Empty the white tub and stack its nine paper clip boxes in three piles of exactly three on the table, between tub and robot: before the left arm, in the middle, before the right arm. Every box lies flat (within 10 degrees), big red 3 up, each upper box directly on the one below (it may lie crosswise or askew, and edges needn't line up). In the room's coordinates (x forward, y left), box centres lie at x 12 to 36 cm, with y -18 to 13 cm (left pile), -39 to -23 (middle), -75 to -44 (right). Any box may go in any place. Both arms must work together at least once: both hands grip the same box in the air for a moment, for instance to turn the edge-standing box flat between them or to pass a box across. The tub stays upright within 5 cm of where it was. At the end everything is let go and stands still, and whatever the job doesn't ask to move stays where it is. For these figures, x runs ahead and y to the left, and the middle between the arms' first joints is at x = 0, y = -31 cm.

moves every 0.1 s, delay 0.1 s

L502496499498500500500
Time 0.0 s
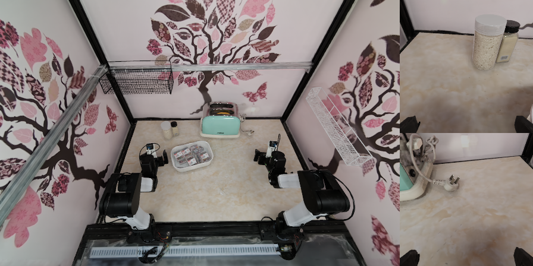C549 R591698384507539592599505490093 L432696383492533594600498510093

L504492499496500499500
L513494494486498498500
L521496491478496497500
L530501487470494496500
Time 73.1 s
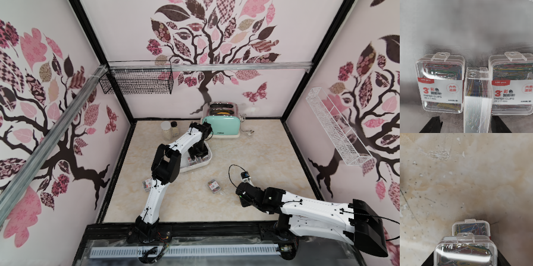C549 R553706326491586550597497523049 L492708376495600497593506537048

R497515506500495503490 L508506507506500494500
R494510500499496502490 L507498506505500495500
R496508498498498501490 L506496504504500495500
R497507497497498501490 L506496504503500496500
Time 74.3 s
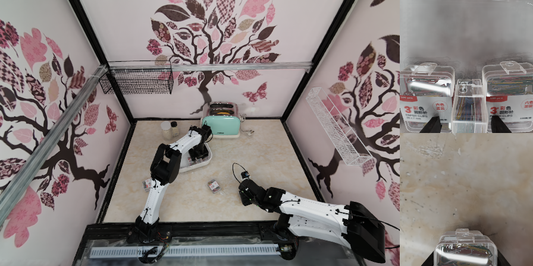C549 R554711328488586549596498528049 L493712377498600501593501537048

L500495500
L500496500
L500498500
hold
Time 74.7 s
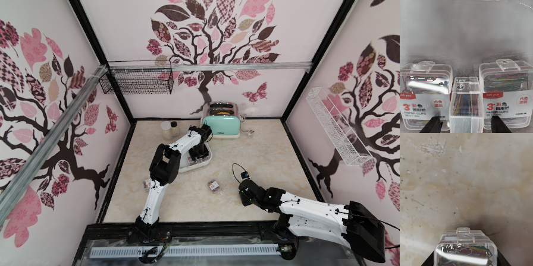C549 R554712328487587549596498528049 L494711377500600502593499537048

hold
hold
R500501500500501500516 L499499500500500501467
R500500500500501500516 L499499500500500501467
R500500500500501500511 L499499500500500501483
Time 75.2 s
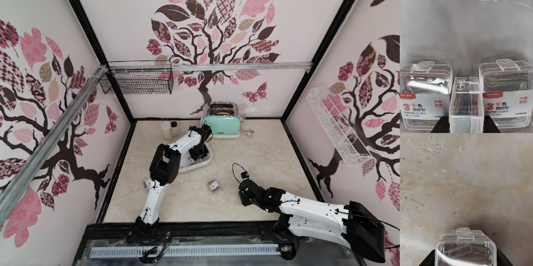C549 R554712328487587549596498528058 L494711377500600502593499537028

R501500501 L499499500500500501491
L499499500500500501491
L499499500500500501491
R501493497501499500500
R502485494501497501500 L499498501
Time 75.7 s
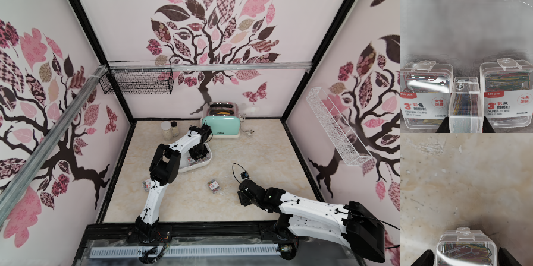C549 R554712327488587548596498528064 L494711377500600501593500537024

R509462483503489501500 L499489501
R515441473505481501500 L498480499
R511426469512471505515 L497460496499500501490
R509426468516465506515 L495444492
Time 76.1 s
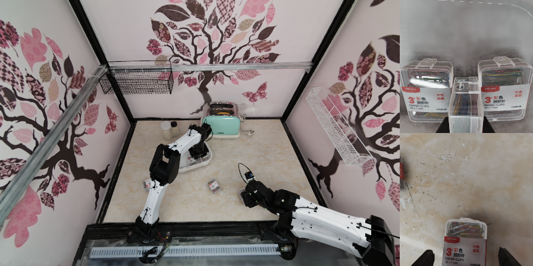C549 R555695323473579555592504540071 L494706378500600502593500537024

R509441470517467503523 L494437491
R507449475518472501515 L492441488497500502490
R503465482513480501508 L497462485495503501490
R502475490509488502500 L503482484493506499490
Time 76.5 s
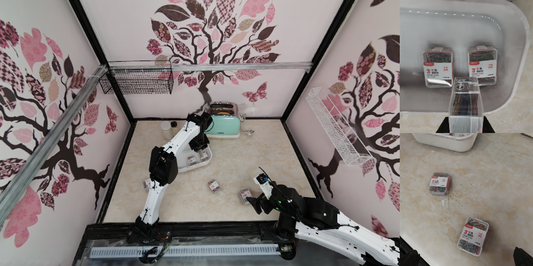C549 R556676315450565557575501566093 L495684379503600507593494537024

R502485496505495501500 L519503470487516493490
R500489497503497502500 L536510460482526486490
R500489499502498502500 L553510449481536478490
R500489499502499503500 L563508441480541472490
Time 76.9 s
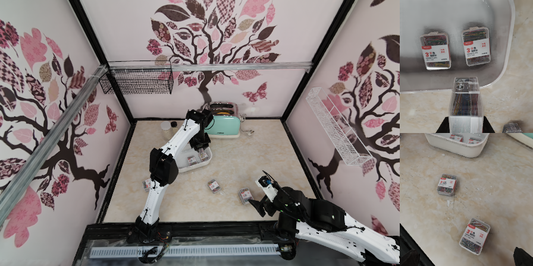C549 R556676314449564557574499568093 L499682372509600499596491526024

R500489499502499503500 L565507438482542468490
R500489499502498503500 L565501440485541464490
R500490500502499503500 L565497443489539460490
R500494499 L567491446492538456490
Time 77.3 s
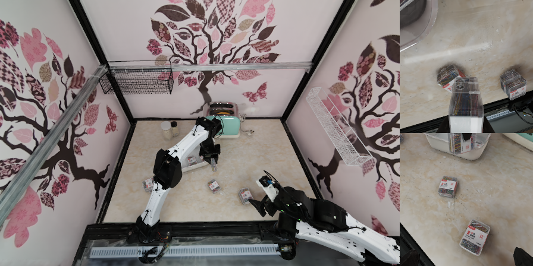C549 R556674314447563557573499568093 L516685354527592472595469491024

R499498499 L568488446495535452490
L569487447496533450490
L563488451498529452490
L559486458499524453490
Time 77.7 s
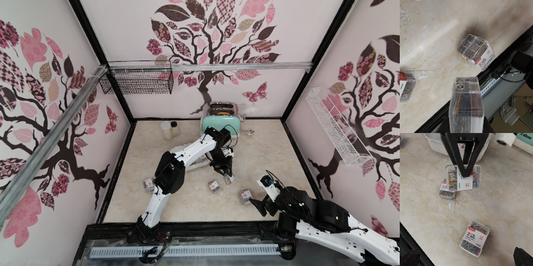C549 R556673314446562558573499569093 L533686336545576453570437466024

L540490471499516466490
L524492482498509477490
L514491492499505485490
L508491496499503489490
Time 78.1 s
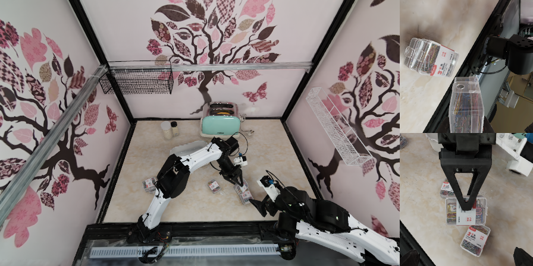C549 R556673314446562557572499569093 L544687326554563444548423458024

L506491497499503490490
L505491496498503491490
L505491496498503491490
L505492496498503492490
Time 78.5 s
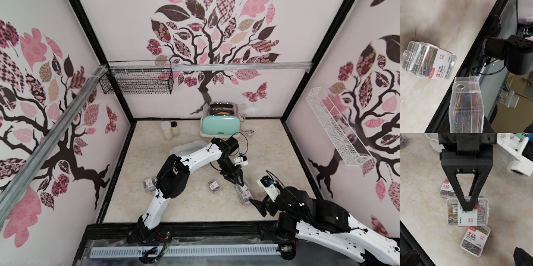C549 R556673314446562557572499569093 L544686326555562444546422458024

L504493497498502493490
L503495498498501495490
L501497499499501497490
hold
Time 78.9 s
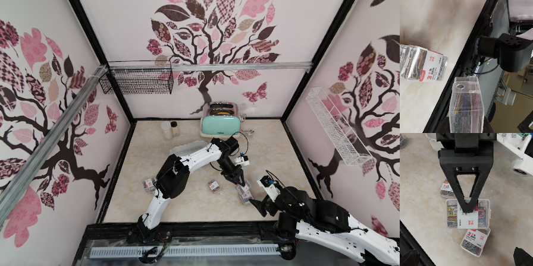C549 R556673314446562557572499569093 L545685325557558442540419458024

hold
hold
hold
R498502502
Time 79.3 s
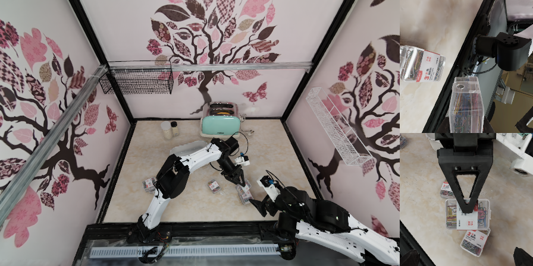C549 R556673314446562557572499569093 L546684325557557441539418458024

R496504504
R486510510501499501500
R477518515501497501500
R476522517
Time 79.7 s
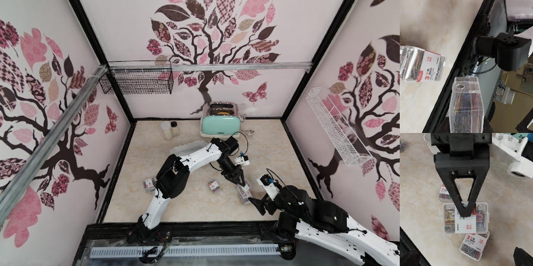C549 R555675317446560559574500568093 L546684325558557442539418458024

R478519518501498501500
R484513512500498501500
R490511506500499500500
R490510506
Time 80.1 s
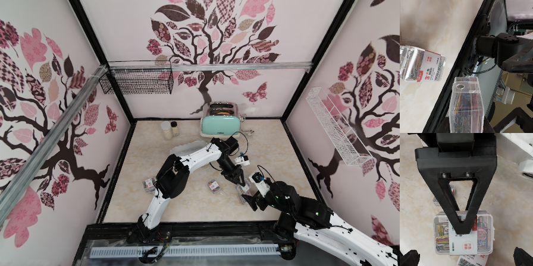C549 R551679321447561559574499567093 L546684325558557442539418458024

R489512508
R488515511500499499500
R487515511
R490512509
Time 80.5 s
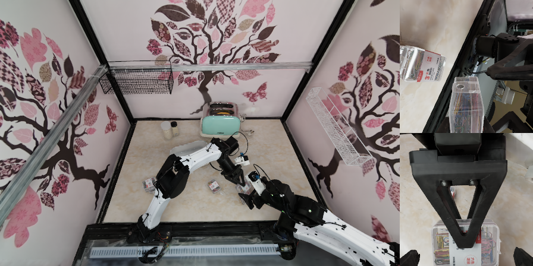C549 R548682324448561559574499567093 L546684325558557442539418458024

R492510505500499500500
R496508502
R499509500498499499500
R500509499498499498465
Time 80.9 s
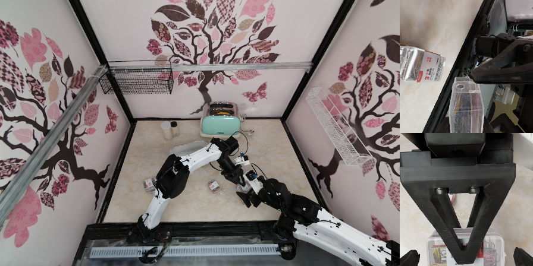C549 R547683325447560560574499567093 L546684325558557442539418458024

R500509499498499498465
R499508498498499498482
R499509499498499498491
R500509499498499497491
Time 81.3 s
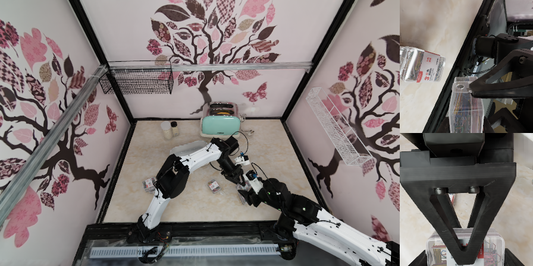C549 R547683325447560559574500567068 L546684326558557442539418458024

R500508499498499497491
R500508499498499497490
R501508498498499497490
R501508498 L501501498
R502508497 L501501499
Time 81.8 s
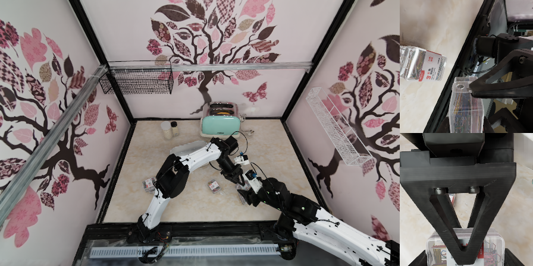C549 R546683326447560559574500567068 L545684326558557442539418458024

R502507497
R502507497
R502507497
R502507497
R502507497
R503506497
R503506498
R503506498
R503506498
R502506497
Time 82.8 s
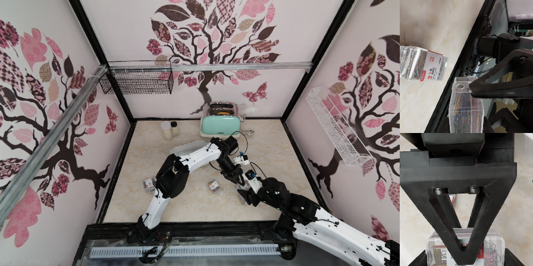C549 R546684326447560559574500567068 L545684326558558442539419457024

R502505498
R502504498
R502504498
R502504498
R502504498 L501500499499499500518
R502504498 L500499499499499500518
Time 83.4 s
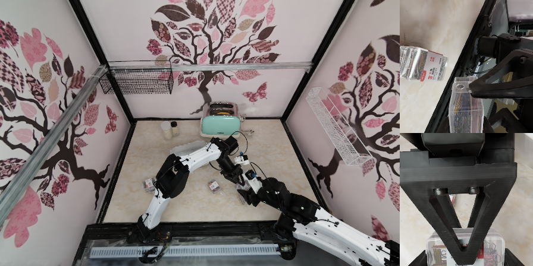C549 R546684326447561559574499567068 L545684326557558442540419458026

R501502499 L500499499499500499513
R496488504503502505490 L500497498500502497500
R492480508506502509490 L500498498501502497500
R488473511508502511490 L499499499502502498500
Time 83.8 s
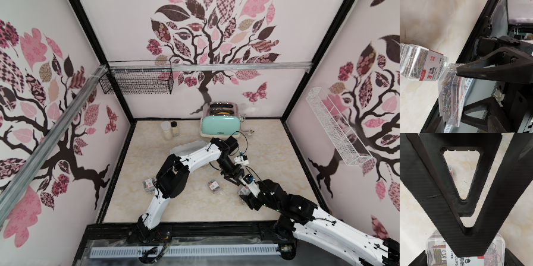C549 R549692322453571553572497569068 L545684326558558442542418461041

R488473512508502511490 L497498501502502498500
R489475511507502511490 L495497503
R491478510506502509490 L487490508501502500500
R493481508505502507490 L478483512
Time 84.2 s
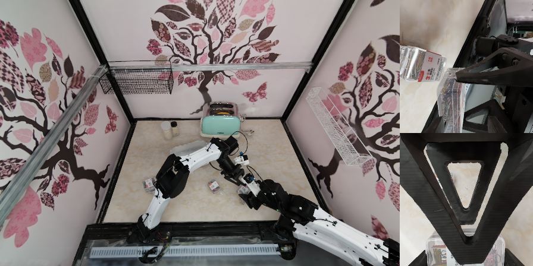C549 R548690324450567555573498568068 L545684326558557442540418459041

R498489502502502504490 L473478518499501502510
R503498497500502501490 L470481519498501503510
R513510489490508496490 L470494518498498510521
R521520482481513490490 L470510517498494518516
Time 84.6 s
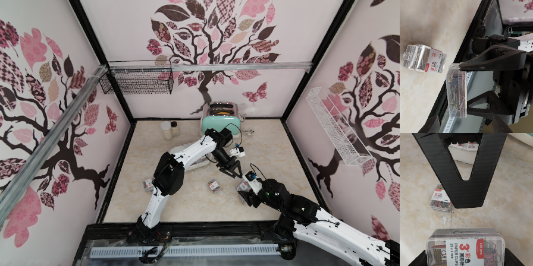C549 R547685325447562558575500567068 L539675333560557444537418456054

R521524481471520485490 L459526524500486531512
R519526482466526482490 L448534534502479541500
R518526482465530479490 L440535543505472545500
R520524481466531478490 L435532546508468546500
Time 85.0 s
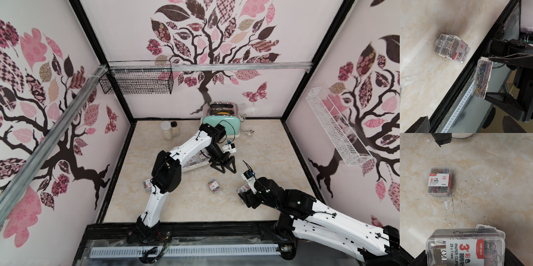C549 R548688321463579548585508553068 L529678341553570452560429462070

R520519483474526480490 L434527546511465543500
R520515484480520482490 L433523545514463541500
R517510486488511487490 L433519547517461537500
R514508489492505491490 L434518551520460535500
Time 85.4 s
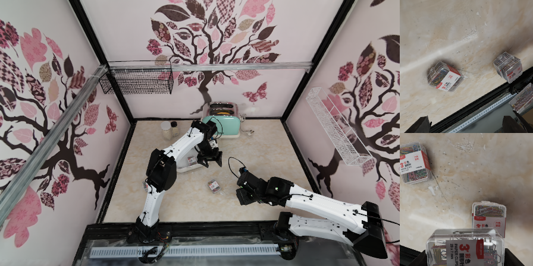C549 R548692319485593533595505530068 L512686353535590473590460483070

R514507491495501492490 L434518553523459532500
R513507492495500493490 L434518554525458529500
R513507492496499493490 L440515549525462525500
R513507492496499493490 L447509546525466521500
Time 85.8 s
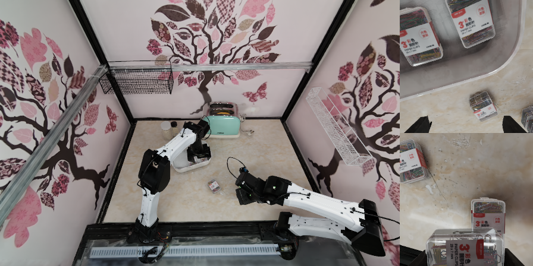C549 R548692319487594532596505527068 L496693365514599497598486513070

R513507492496499493490 L462504533518477515500
R513507492496499493490 L473501519511486510500
R512506492496499493490 L482498511507492507500
R509506494497500494490 L485497506505495506500
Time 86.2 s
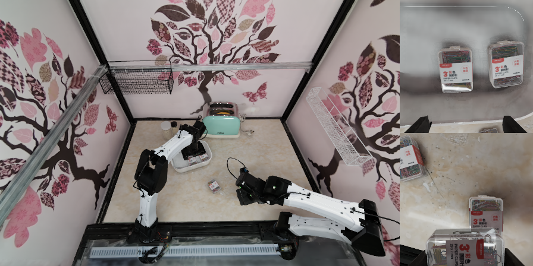C549 R549692318489595531596503527068 L487696373503599512595493531070

R506504496498500496490 L486496505505496506500
R503502498 L486496505504496506500
L487497505504496506500
L487497505504496506500
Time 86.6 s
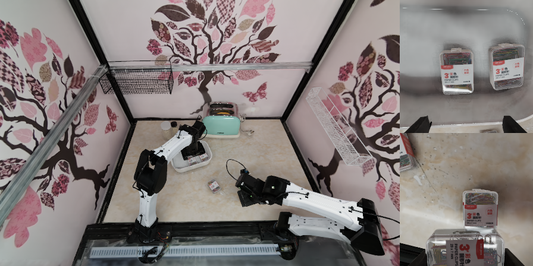C549 R551694317493596528596499527068 L487696373502599513594493532070

L488497504503497505500
L491498503502498504500
L494499502501499503500
L497500500
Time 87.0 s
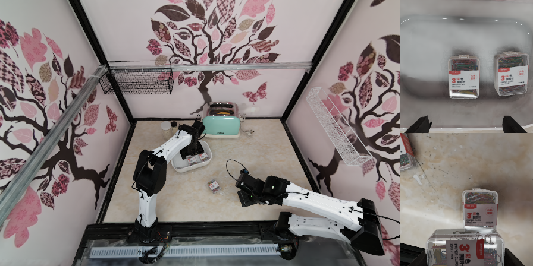C549 R551694317493596528596499527068 L484695374499599516594496535070

hold
hold
L501501498
L501501498
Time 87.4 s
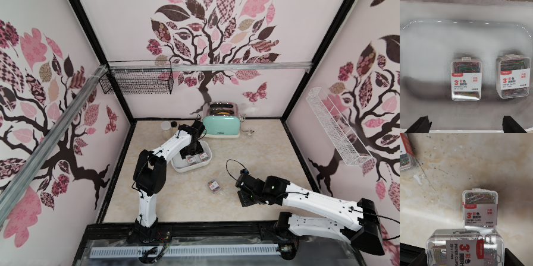C549 R551694317493596528596499527068 L484695375497599517594497535070

L501501498
L501501498
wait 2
R501503503 L503506499499500499500
R501505505 L504512498498500499500
R504510513499498501490 L504523501
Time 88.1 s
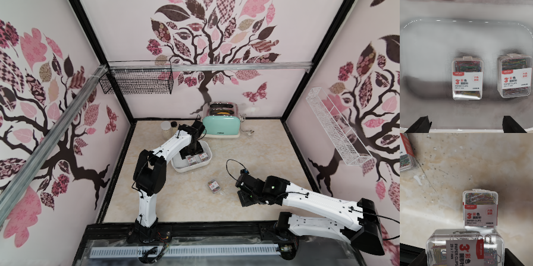C549 R551694317493596528596499527068 L483695374497599516594497535070

R507514520499497500490 L505534504498500498500
R506517520498496500490 L506542508
R502518516498495501490 L506547510500500497500
R499517509498496501490 L505546510
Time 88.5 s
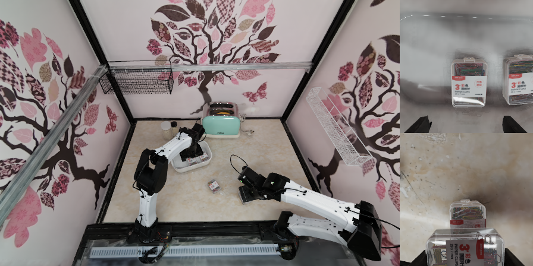C549 R555697323494596529597499524068 L483702374497599515594498535070

R498515504499498502490 L504541510
R497512500 L504532510501500498500
R498510499498498501490 L503528508
R498507499 L501522504499500499500
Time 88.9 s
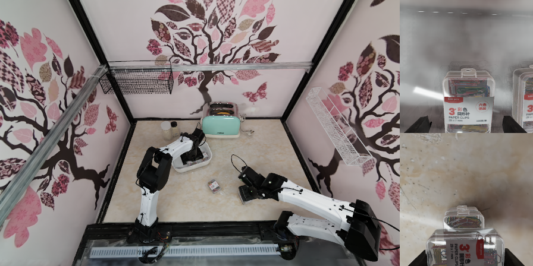C549 R555701324494596529597499525068 L484711375497599515593497535070

R499505498497498500490 L500519501
R499505498497498500490 L500515500
R500505497497499500490 L499514500
R500505497 L500513500
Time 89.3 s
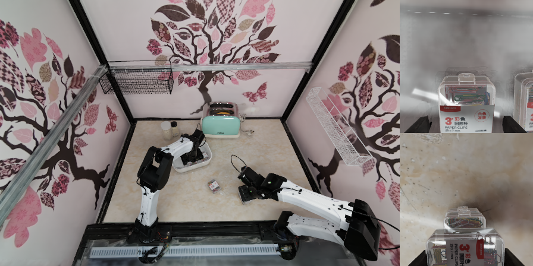C549 R555702325494596529597499526068 L484713376498599516593497535070

R500504498 L500513500
R500504498 L500513500
R499502499 L499512499497500500500
L500508499
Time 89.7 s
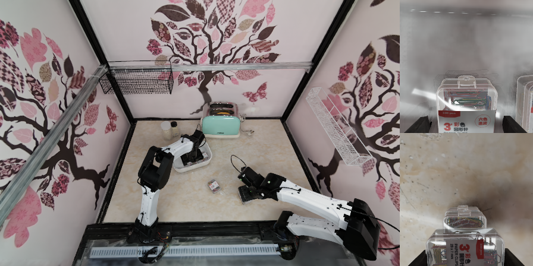C549 R555703324494596527597499526068 L484715376497599515593497536070

L501503500
hold
L501498501
L501498501
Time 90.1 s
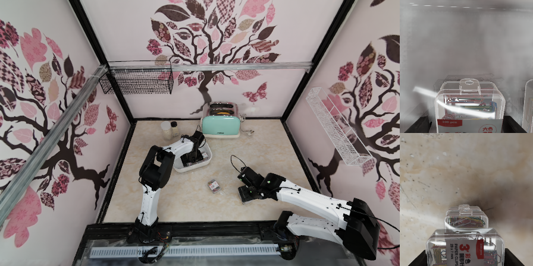C549 R555703324493596526596500526068 L484717376498599513593497536070

L500498501
L500498501
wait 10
R500500500501500500518 L500500500500500500468
R500500500500500500518 L500500500500500500468
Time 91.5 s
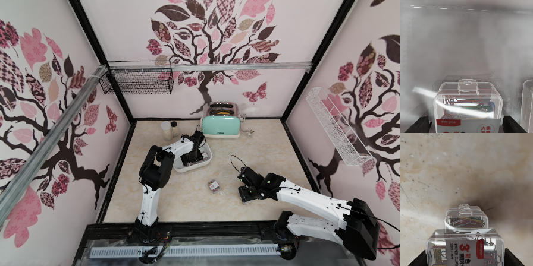C549 R555703324493596526596500527070 L484716376498599514593497536062

R501500500500500500513 L500500500500500500483
L500500500500500500489
L500500500500500500489
L500500500500500500489
R501496499
R502492498 L500499500
R505478494499500499500 L500490499
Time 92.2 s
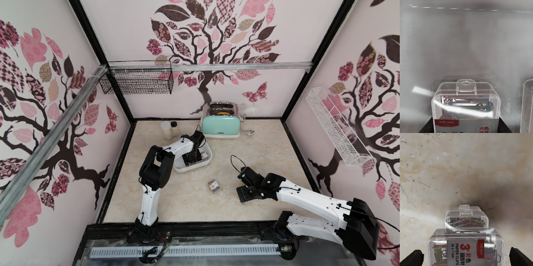C549 R555703324493596526596500527085 L484716376498599513593497536049

R507464491498500498500 L499481498499500501490
R506462493 L498460496498500501490
R507470494499500499500 L496443493497500502490
R521485499496498498500 L495435491
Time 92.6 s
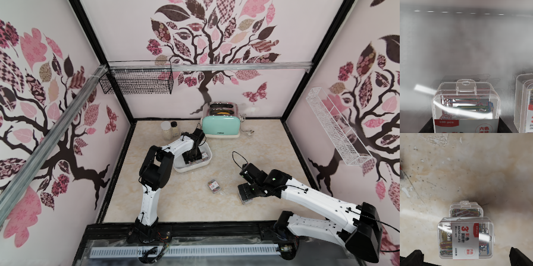C549 R555694324493596527596500527085 L484711376497599512593499536049

R532491506495496498500 L494433488
R550492516492493498500 L498449485499499501490
R558491519490486499500 L503466484500499500490
R557491519490485499500 L519482470501495501490
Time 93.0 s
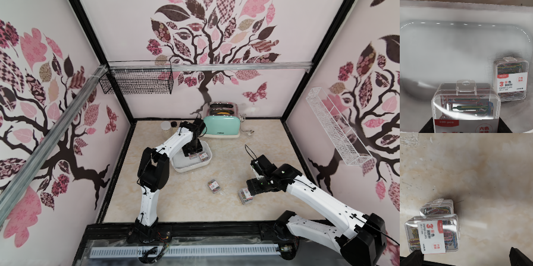C549 R569692328497598522598498521085 L485694377497599512593498536049

R549493517491484499500 L535489459502491501490
R527496509493487501500 L551490442503488501490
R513496505496493502500 L555491433503485501490
R500496501498495503500 L552495430503482502490
